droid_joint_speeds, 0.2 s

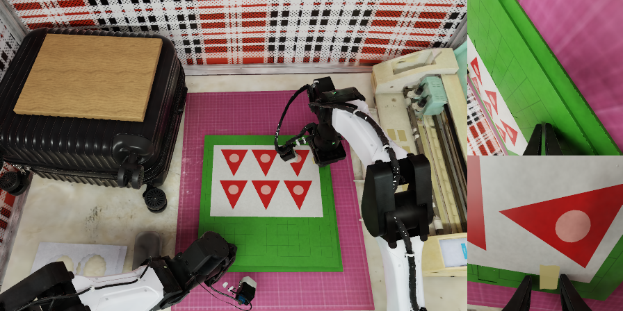R joints 14 139 117 -68 0 -91, 457 -199 23, -1 -1 -100, 97 23 -1, 31. L joints -54 92 28 15 -6 84, 220 28 22, 47 -47 -75, -52 54 -66, 3. Camera 9 -13 902, 46 4 -89, 1 -100 -4

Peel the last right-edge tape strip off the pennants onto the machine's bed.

[0.00, 0.01, -0.01, 0.01, 0.01, 0.01, 0.76, 0.01, -0.01, -0.01, 0.00, 0.01, 0.01, 0.97]
